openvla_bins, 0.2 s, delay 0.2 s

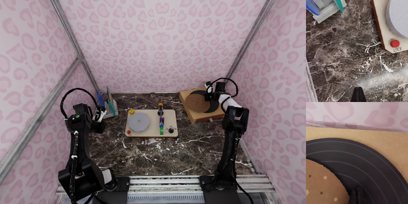R 450 -53 1084, -12 -7 99, 97 -23 10, 0. L -309 157 783, 12 28 95, 97 18 -17, 0. Camera 888, -1 -65 -76

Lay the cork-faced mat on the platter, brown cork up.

123 131 123 128 128 128 0 128 128 128 128 128 128 0
